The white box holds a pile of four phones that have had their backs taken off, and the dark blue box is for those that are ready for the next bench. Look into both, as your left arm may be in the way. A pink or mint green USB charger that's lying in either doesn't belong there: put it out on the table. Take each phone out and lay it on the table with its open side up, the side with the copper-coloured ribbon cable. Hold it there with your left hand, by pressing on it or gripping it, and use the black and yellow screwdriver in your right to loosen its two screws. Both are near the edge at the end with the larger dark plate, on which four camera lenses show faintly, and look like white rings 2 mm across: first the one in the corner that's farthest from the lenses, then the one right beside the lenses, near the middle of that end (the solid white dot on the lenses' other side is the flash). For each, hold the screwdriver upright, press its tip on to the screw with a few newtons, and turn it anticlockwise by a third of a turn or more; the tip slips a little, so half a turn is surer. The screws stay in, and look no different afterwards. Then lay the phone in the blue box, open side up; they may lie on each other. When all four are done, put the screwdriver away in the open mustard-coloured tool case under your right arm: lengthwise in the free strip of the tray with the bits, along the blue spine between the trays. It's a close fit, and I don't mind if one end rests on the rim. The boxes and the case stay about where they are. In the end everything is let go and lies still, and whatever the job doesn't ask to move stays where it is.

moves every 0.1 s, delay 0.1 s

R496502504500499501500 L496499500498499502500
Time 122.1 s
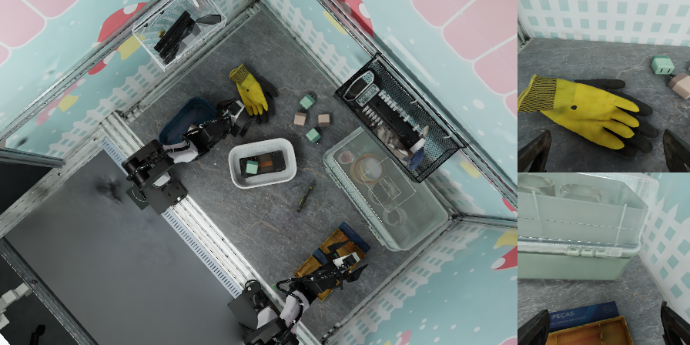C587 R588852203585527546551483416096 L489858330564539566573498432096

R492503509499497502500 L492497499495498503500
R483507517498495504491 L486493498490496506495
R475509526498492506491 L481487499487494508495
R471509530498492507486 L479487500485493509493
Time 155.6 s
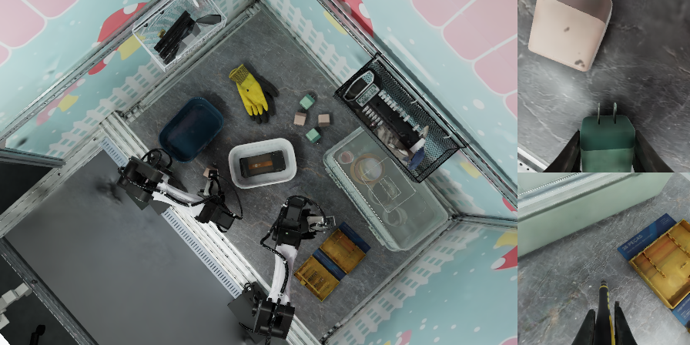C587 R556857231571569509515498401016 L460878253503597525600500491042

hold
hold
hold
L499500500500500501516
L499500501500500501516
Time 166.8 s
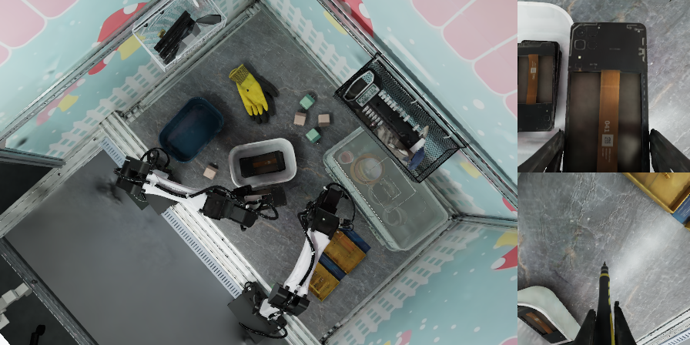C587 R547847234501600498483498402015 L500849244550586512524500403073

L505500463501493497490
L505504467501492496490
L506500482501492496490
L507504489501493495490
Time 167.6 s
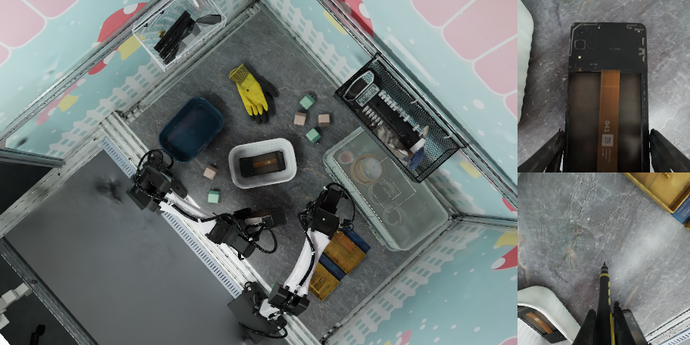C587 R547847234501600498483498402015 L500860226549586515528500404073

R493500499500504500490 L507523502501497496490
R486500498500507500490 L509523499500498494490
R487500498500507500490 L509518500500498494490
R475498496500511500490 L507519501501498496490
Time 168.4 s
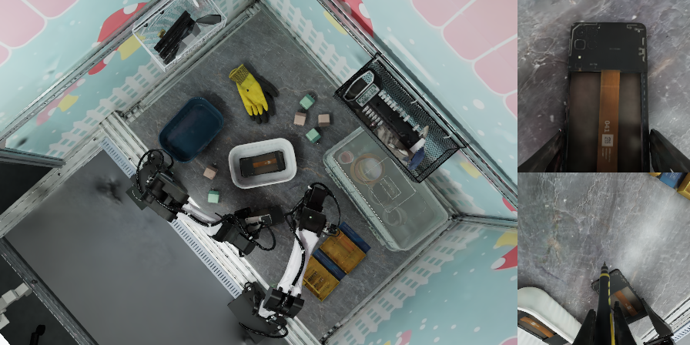C587 R535849232500600494466494406015 L500878226549586515530500405073

R477495496503518499490 L504504504
R481500496503516499490 L501503504
R485507496502512500490 L500502504
R487509497503507499490 L500502504
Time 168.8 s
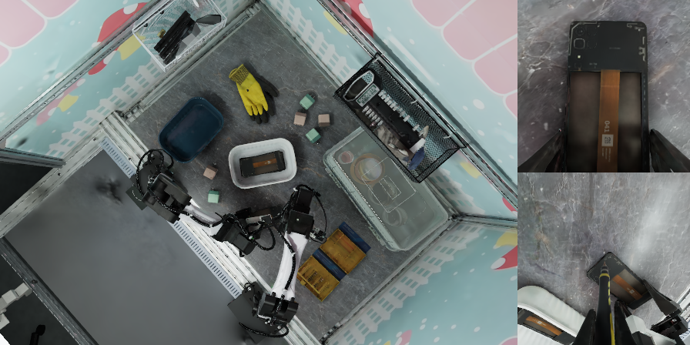C587 R528849231500600494451495413015 L501879226551584515530499405073

R492508498504504499490 L500502504
R494505499504502499490 L500502504
R495502501504501499490 L500502504
R496501501504500499490 L500502503
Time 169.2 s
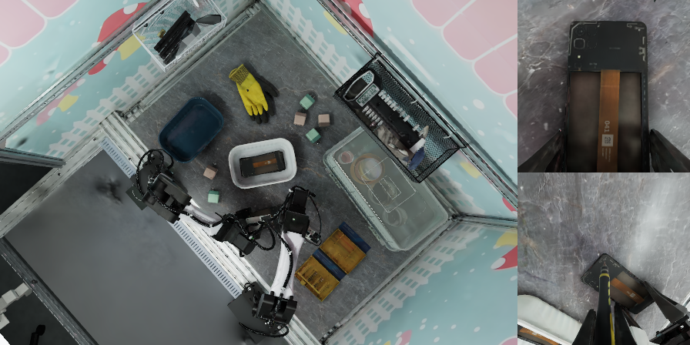C587 R527854230500600493447494415015 L501879226552584516530499405073

R496502499504499500490 L499502502
R496503498503499500490 L499502502
R496503498503499500490 L499502502
R496500499503499500490 L499502502
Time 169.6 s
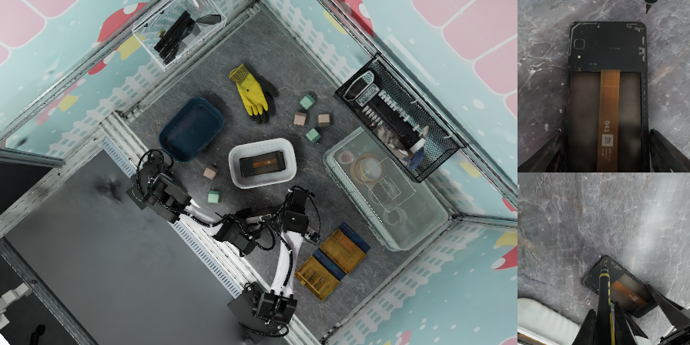C587 R527857231500600494447495416015 L501879226552584516531499405073

R496497499503499500490 L499502501
R496495499503499500490 L498502501
R495495498 L498502501
R495495497 L498502501
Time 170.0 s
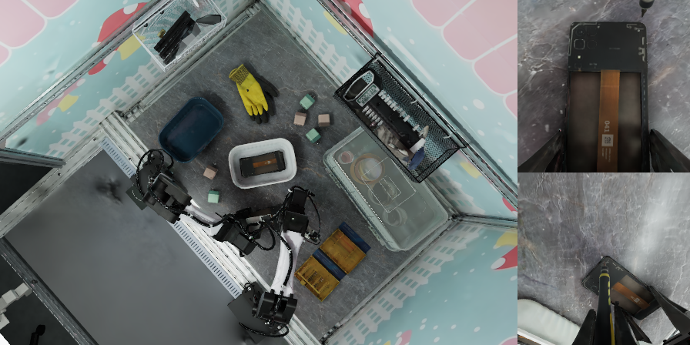C587 R527858231501600495447496415015 L501879226552584516531499405073

R495495497 L498502501
R496494497 L498502501
R497496499 L498502501
R498498499 L498502500
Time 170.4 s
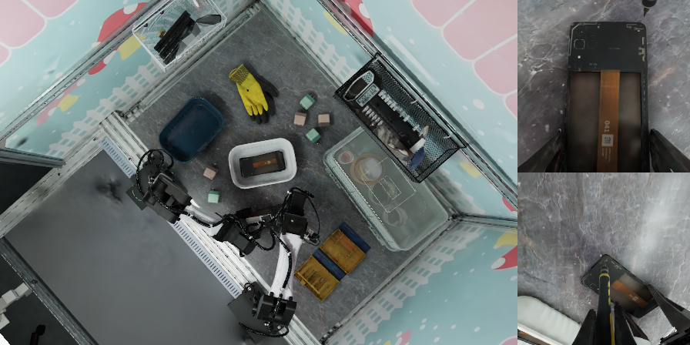C587 R526857230501600496447497415015 L501879226552584517531500405073

R498501500 L498502501
L498502501
L498502500
L498502500
L498502500
R498504500 L498502500
R497507501 L498502500
R497507501 L498502501
R498505502 L498502501
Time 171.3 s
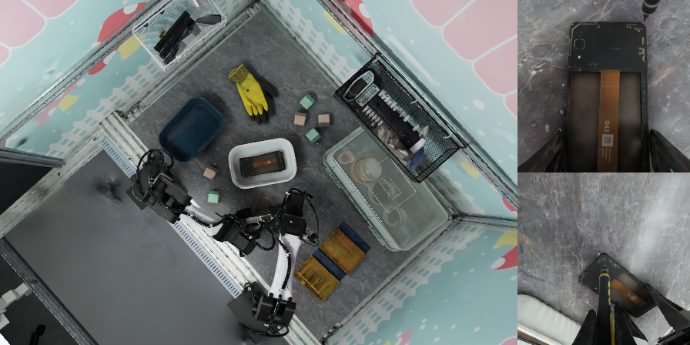C587 R525857230501600496448497415015 L501879226552584517531500405073

R499504502 L498502501
R500505502 L498502501
R500505501 L498502501
R500507500 L498502500
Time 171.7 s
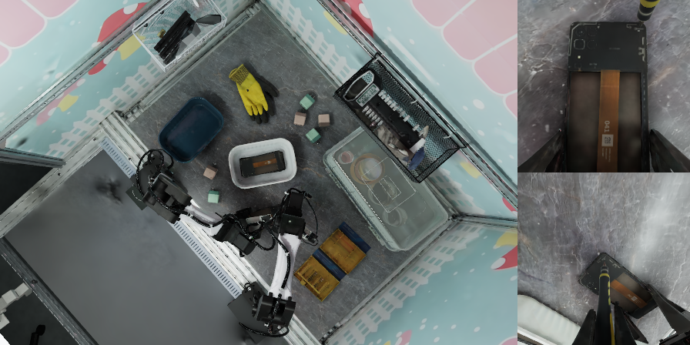C587 R525858230501600497448498415015 L501879226552584517531500405073

R500509500 L498502501
R500507500 L498502500
R500504501 L498502500
R500504501 L498501500
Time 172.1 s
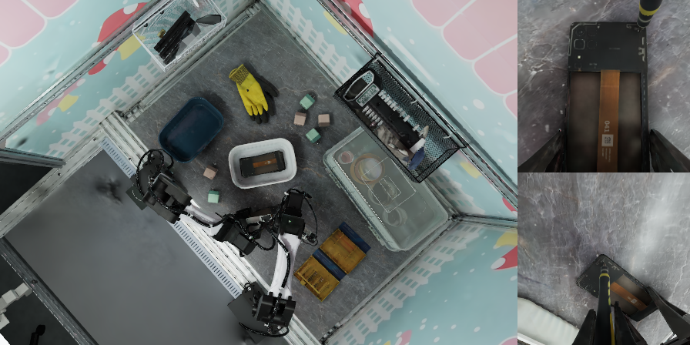C587 R525860230501600497448498415015 L501879226552584517531500405073

R500504501 L498502500
R500504501 L498502501
R500504501 L498501501
R501504501 L498501501
R500504501 L498501500
R500504501 L498502500
R501503501 L498502501
R500503501 L499501501
R500503501 L498501500
R500503501 L498501500
R501504501 L499501500
R500505501 L499501501
R500506500
R500507500
R500507499499476500490
R499507497499453500490
R500507496499433500490
R500507495499422500490
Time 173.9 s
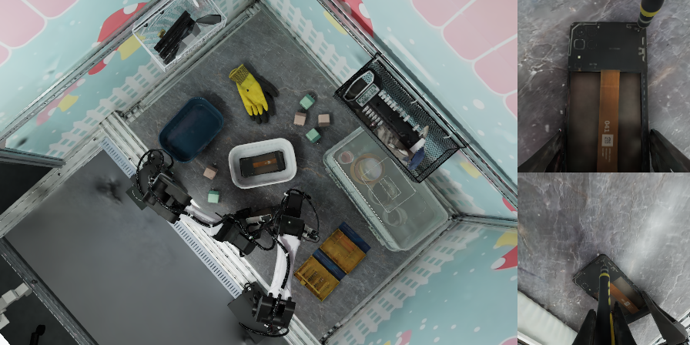C587 R524860230501600498468498405015 L501879226552584517531500405073

R501506495499417500490
R502506495499414500490
R504506495499413500490
R505506495499412500490
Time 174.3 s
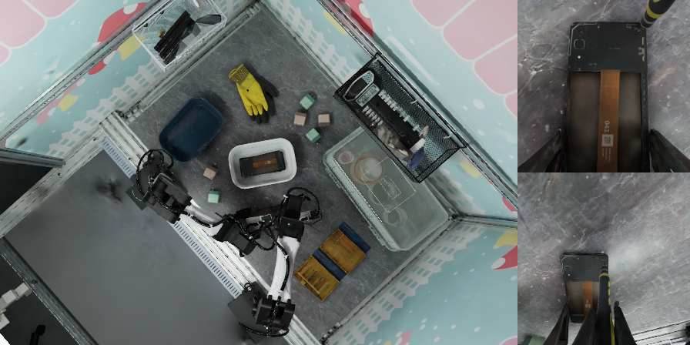C587 R523860228502600499542498409015 L501879226552584517531500405073

R506506496499412500490
R506506497499412500490
R507506499498412501490
R507506500498412501490
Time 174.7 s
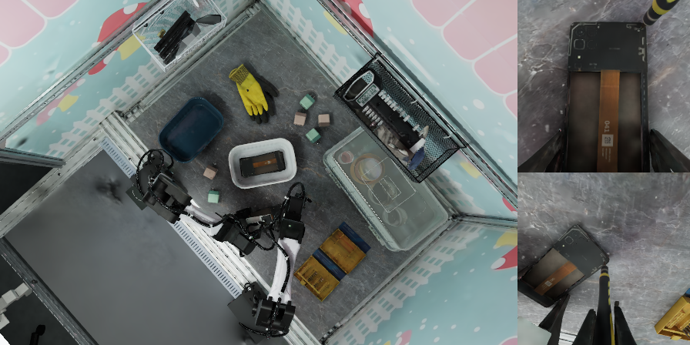C587 R523860226502600501595498470015 L501879226552584517531500405073

R507506501498412501490
R507506502498412501490
R505506502498436501490
R504506502498460501490
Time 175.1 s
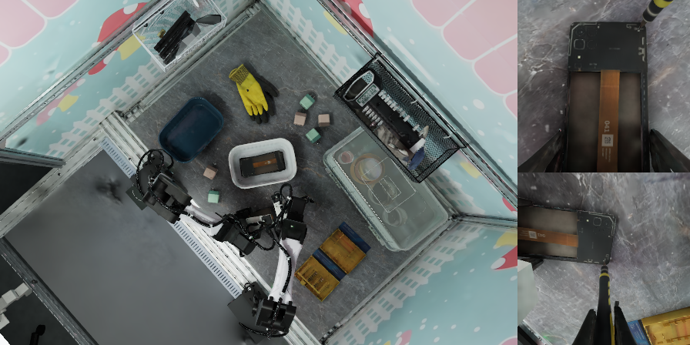C587 R525860225500600502587498549015 L501879226552584517531500405073

R503506501498479501490
R502506501498489502490
R502506500498494502490
R502506500498497502490
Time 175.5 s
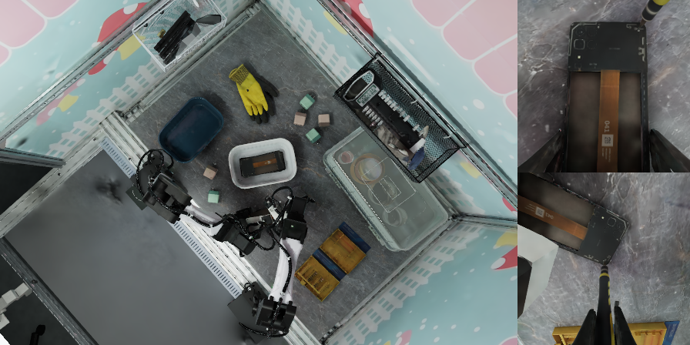C587 R525860225500600503573498568015 L501879226552584517531500405073

R502506500498498502490
R502506500498499502490
R502506500
R502506500
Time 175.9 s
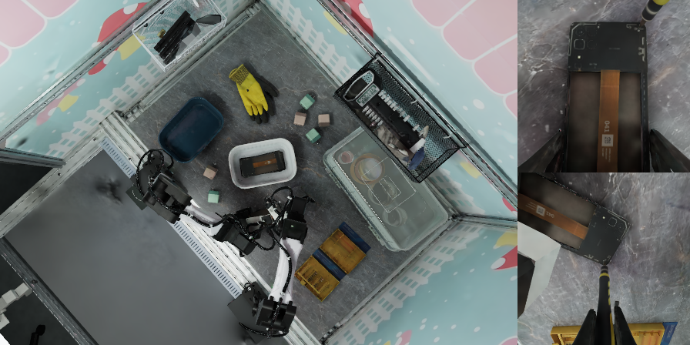C587 R525860225500600503572498569015 L501879226552584517531500405073

R502506500
R502506500
R502506500
R502491500
R502477500
R501478503499523502490
R499482503500547501490
R493490509499567502490
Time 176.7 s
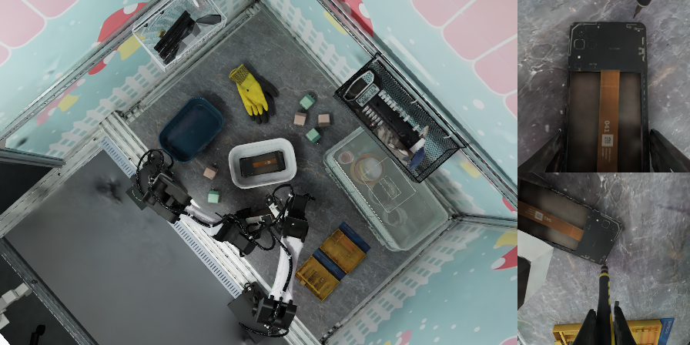C587 R526857227500600503578498562015 L501879226552584517531500405073

R488494517498578502490
R485494526499582502490
R484493527500585501490
R489492516500587501490
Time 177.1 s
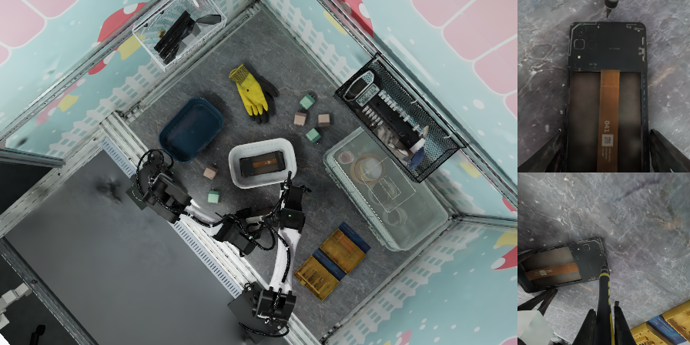C587 R522858235502600501600498497015 L501879226552584517531500405073

R494492507500588501490
R498493500500589502490
R500493499500589501490
R500494499500588501490
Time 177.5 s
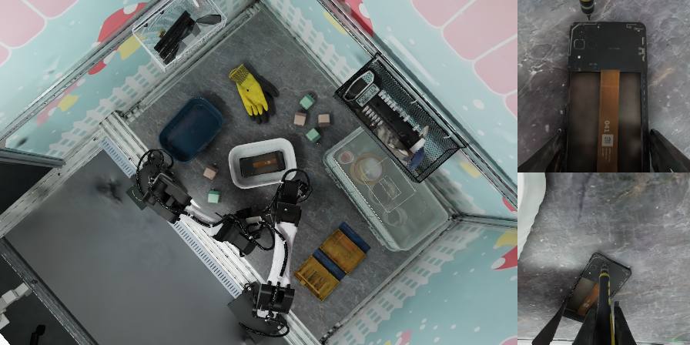C587 R521858239503600500565498424015 L501879226552584517531500405073

R500495499500588501490
R500495499500564501490
R500495499499540501490
R501495498499520501490
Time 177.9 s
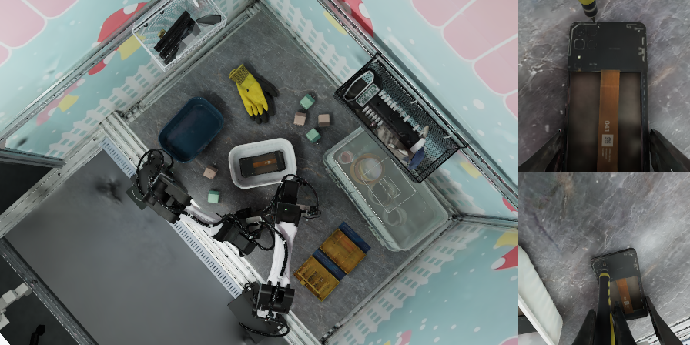C587 R521859240502600498497498400015 L501879226552584517531500405073

R501495498499510500490
R501495498499505500490
R501495498499503500490
R501495498
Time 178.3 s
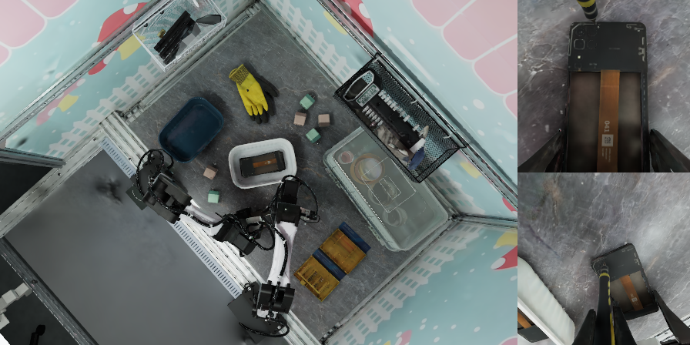C587 R522859240502600498485498401015 L501879226552584517531500405073

R501495498
R501495499
R501497499
hold
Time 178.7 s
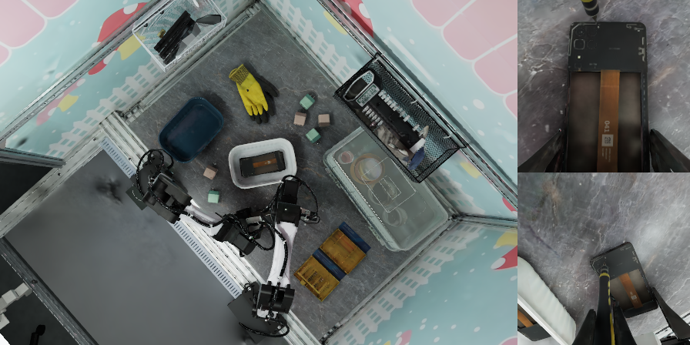C587 R521858240501600497483498401015 L501879226552584517531500405073

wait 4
R501502501
R502503501
R502504501
R501505501
R501506501
R501507501
R501508500
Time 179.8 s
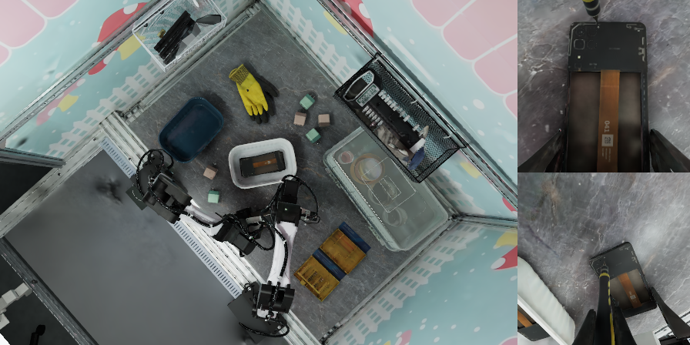C587 R521858239501600497484497401015 L501879226552584517531500405073

R501510499
R501509499
R501507500
R501506500
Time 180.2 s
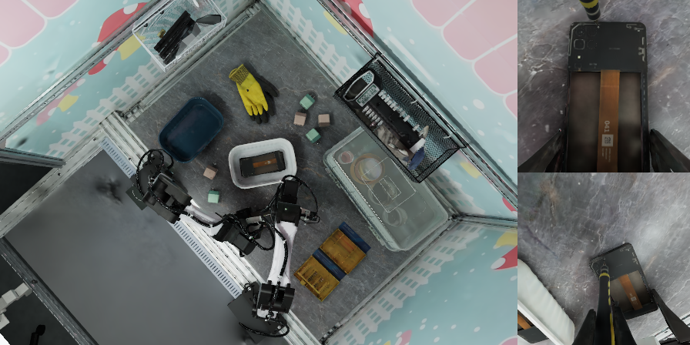C587 R521859239501600497484497401015 L501879226552584517531500405073

R501505500
R501505499
R501505499
R501505499
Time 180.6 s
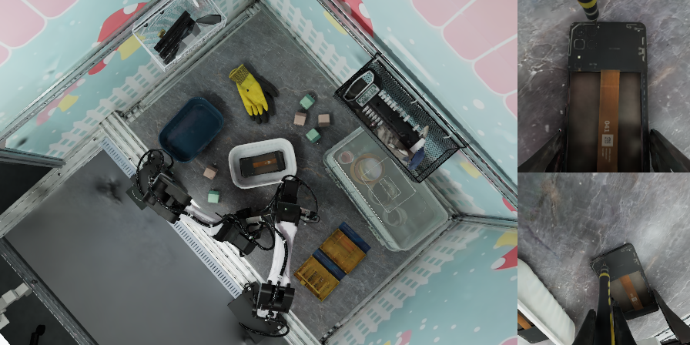C587 R521859240501600497484498401015 L501879226552584517531500405073

R501503500
R501502500
R501502500
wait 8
R501504500
R501505500
R501506501
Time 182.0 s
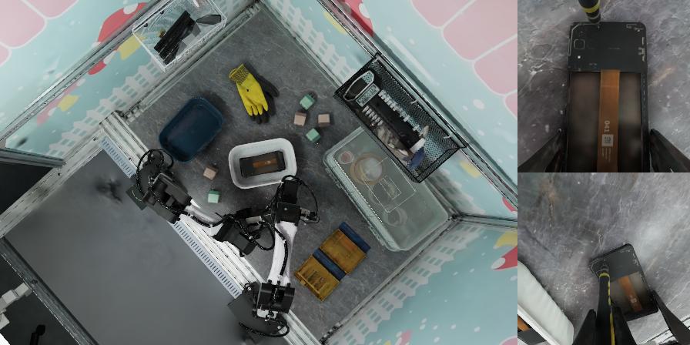C587 R521860239501600497484497401015 L501879226552584517531500405073

R501507501
R501507499500476500490
R501507496499453500490
R501507495499434500490
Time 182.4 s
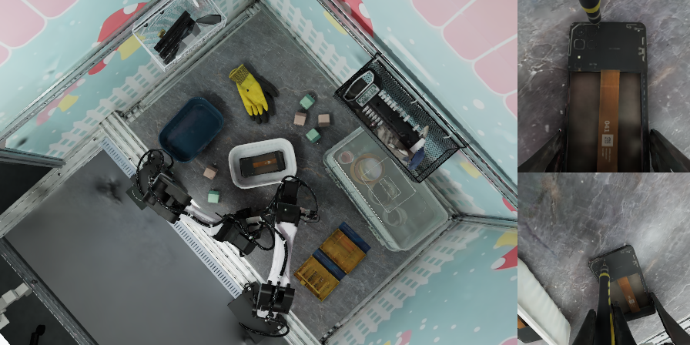C587 R521860239501600498494498400015 L501879226552584517531500405073

R502506495499424500490
R503507496499419500490
R504507496499416500490
R505506497499415500490
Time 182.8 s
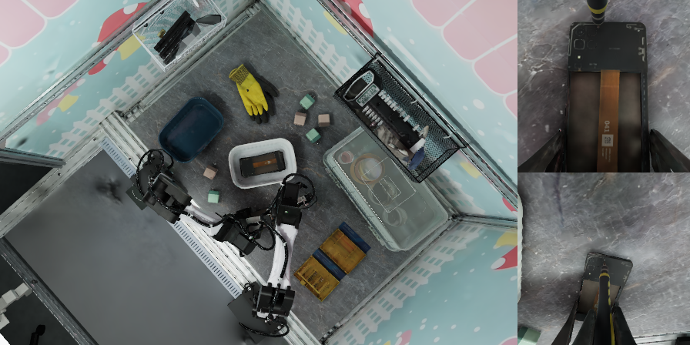C587 R520860237501600500560499420015 L501879226552584517531500405073

R505506498500414500490
R506506500500414500490
R506506501500413500490
R505506502500413500490
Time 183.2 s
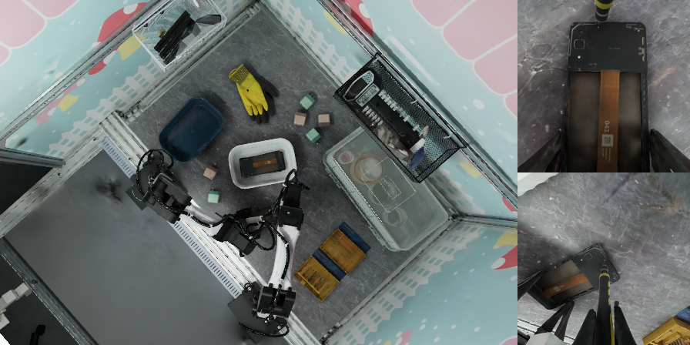C587 R521860235500600501599500489015 L501879226552584517531500405073

R505506503500413500490
R504506505500413500490
R503506506499413500490
R501506505499437500490
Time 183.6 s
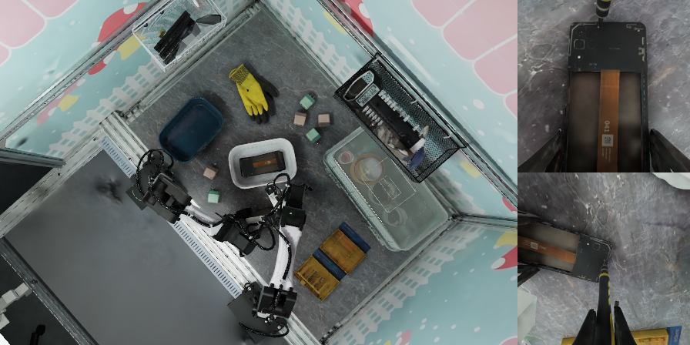C587 R524860234498600502575500566015 L501879226552584517531500405073

R500506505499461500490
R499506504499480500490
R499506504499490500490
R499506504499495501490
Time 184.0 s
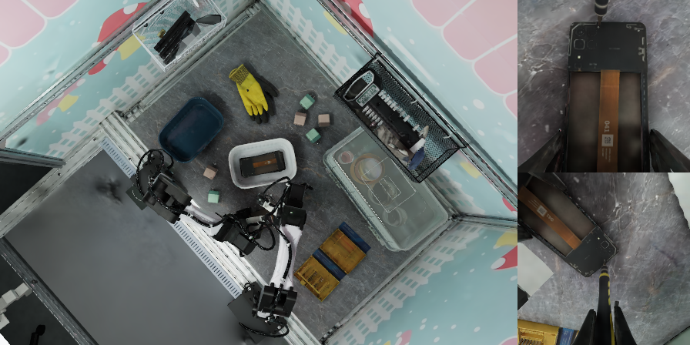C587 R525860234498600501543500591015 L501879226552584517531500405073

R499506503499497501490
R499506503
R499506502
R499506502
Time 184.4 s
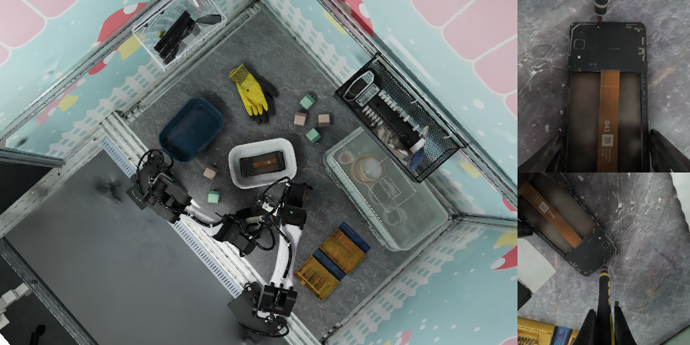C587 R525860234498600501539500592015 L501879226552584517531500405073

R499506502
R499506502
R499506502
R499506502
R499498502
R499490502
R499477502
R500465502
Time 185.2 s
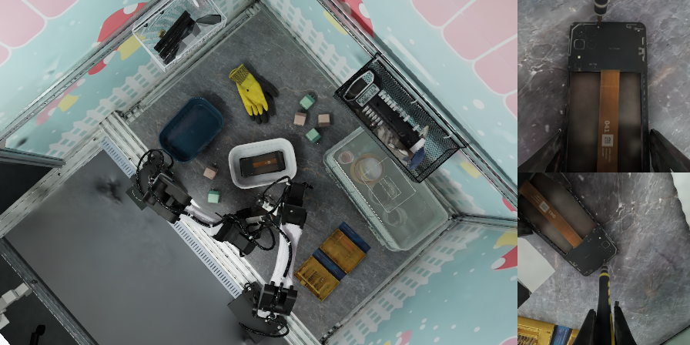C587 R525859235498600500538501592015 L501879226552584517531500405073

R502460496501503500490
R503463487500504500490
R507475472498509501490
R511477465499512501490
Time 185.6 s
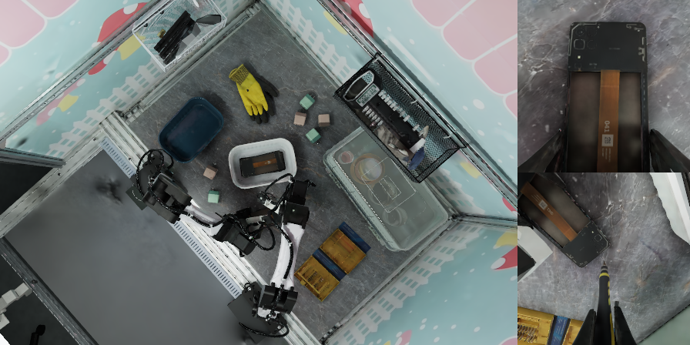C587 R527854236499600501540500592015 L501879226552584517531500405073

R516477458501516501490
R518477456502517500490
R516479460502517500490
R516482462503517500490 L499495500
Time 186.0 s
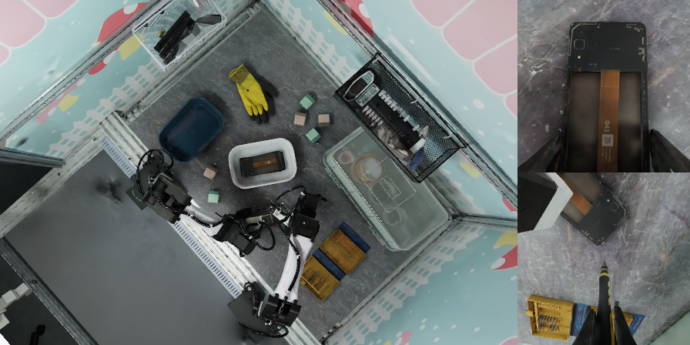C587 R533852224498600498552503585015 L501879226552584517531500405073

R517483463503517500490 L499489500
R518484461503518500490 L499483500
R511483474504513499490 L499483500
R510484474504513499490 L499473500
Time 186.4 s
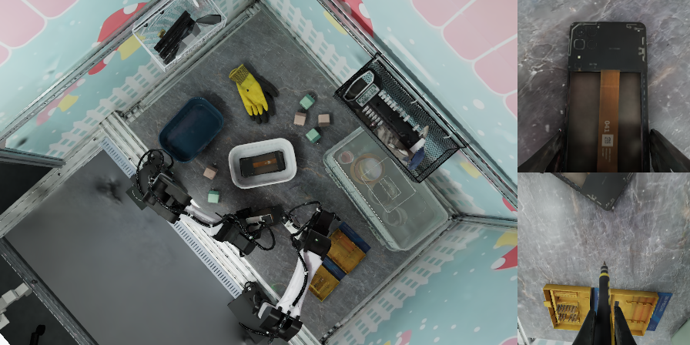C587 R541851212498600498566503575015 L501879226552584517531500405073

R512485471504514499490 L501462499
R516486464503516499490 L503453498
R519485462504517499490 L508440495497500496490
R517485465504516499490 L513429492496500492490
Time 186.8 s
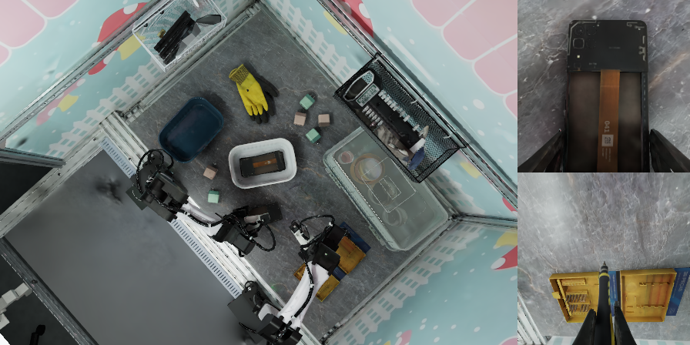C587 R547851202498600498576503565015 L497877229544587520530507405073

R509486476503511499490 L518433491495500489490
R505486482503508499490 L516433494495499488490
R502487485503506499490 L511435498496499490490
R499487488503524499490 L505437506496497490490
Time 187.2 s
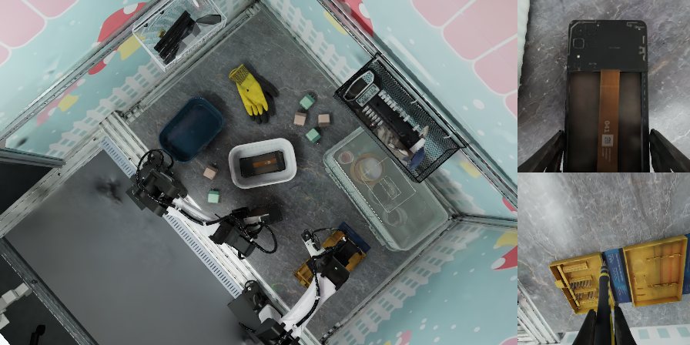C587 R552850194498600499584502554015 L497866228543588520530507405073

R498487492503541499490 L501437513495495488490
R495487498503550498490 L494442522495493487490
R494487499503552499490 L490448527495492488490
R494487499503549499490 L487456529497492489490
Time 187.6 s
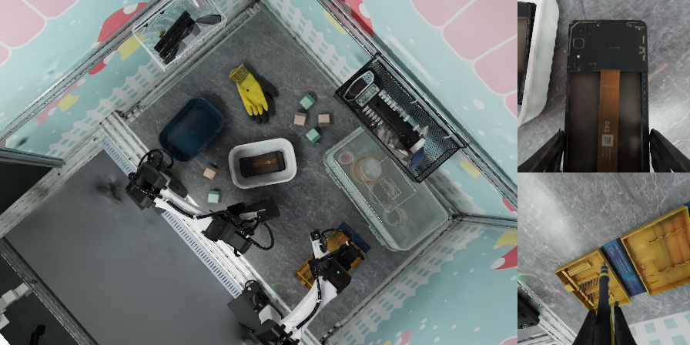C587 R553850193499600499597501525015 L493856233543588521533506406073

R494487499503547499490 L487460532498492490490
R494487499503546499490 L487462533498492489490
R494487499503546499490 L486462536498491488490
R494487499503537499490 L492465527498493488490
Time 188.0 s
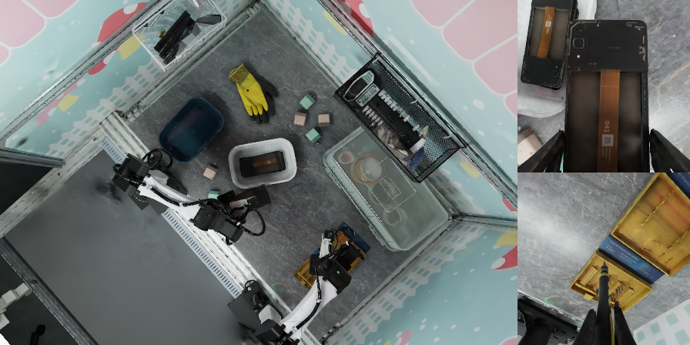C587 R553850193500600499598500482015 L485851244541588523539506408073

R494487499503537499490 L493467528498493488490
R494487499503538499490 L493469532499492489490
R494487499503542499490 L490470538499492489490
R494487499503535499490 L494471529499494488490
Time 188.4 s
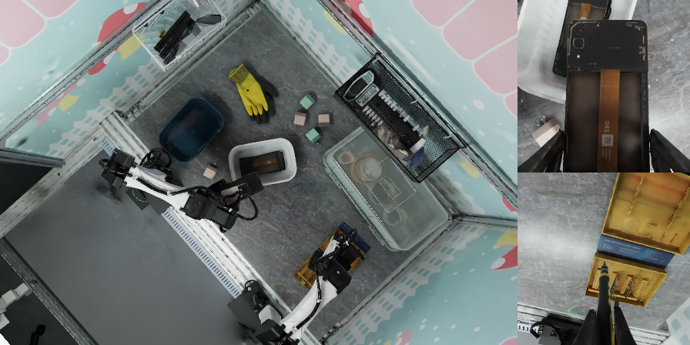C587 R553850194501600498587499450015 L479848254539588527547505412073

R494487499503536499490 L494473529500496489490
R494487499503538499490 L493476531500496490490
R494487499503541499490 L491476538500494489490
R494487499503534499490 L495476528500496489490
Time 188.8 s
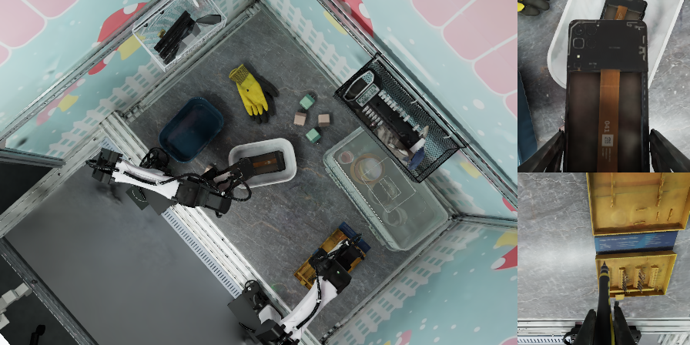C587 R553850194501600497566497425015 L473847265537588530555505416073

R494487499503535499490 L494477526500498489490
R494487499503538499490 L494479529501498489490
R494487499503542499490 L489480536501496489490
R494487499503535499490 L495478527502498489490
